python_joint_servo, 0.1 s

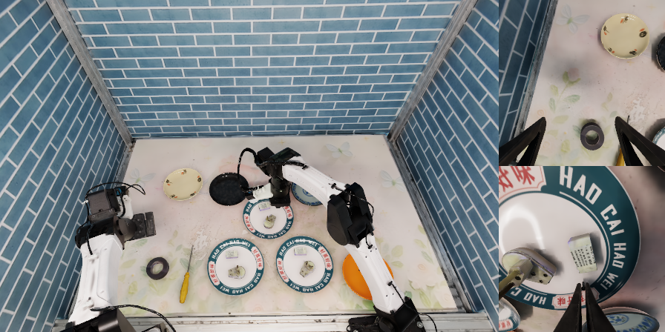R joints 31 143 128 -77 1 -56, 413 -66 29, -3 -2 -100, 100 -8 -2, 5. L joints 17 76 58 -42 5 8, 319 388 144, 49 7 -87, 13 -99 -1, 93. Camera -78 74 899, 61 -5 -79, -10 -99 -1
right.servo_j([0.536, 2.500, 2.242, -1.336, 0.009, -0.969])
right.gripper.move(0.005)
left.servo_j([0.302, 1.330, 1.007, -0.725, 0.080, 0.145])
left.gripper.move(0.093)

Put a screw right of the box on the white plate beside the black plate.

right.servo_j([0.549, 2.510, 2.241, -1.311, 0.018, -0.954])
right.gripper.move(0.000)
